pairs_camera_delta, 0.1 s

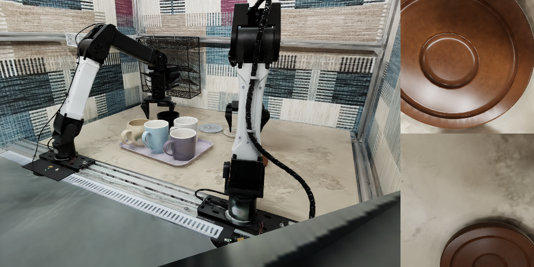R 153 -16 833, 0 89 46, 99 5 -10, 93. L -179 -71 1071, -4 91 41, 100 5 -1, 93. Camera 395, 0 -93 -38

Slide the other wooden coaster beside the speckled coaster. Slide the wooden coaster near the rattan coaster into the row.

R: position x=-9 y=+24 z=-54 rotation rx=+2.8 ry=+20.0 rz=+7.1 | L: position x=-6 y=-26 z=-3 rotation rx=+3.8 ry=-2.7 rz=-2.7
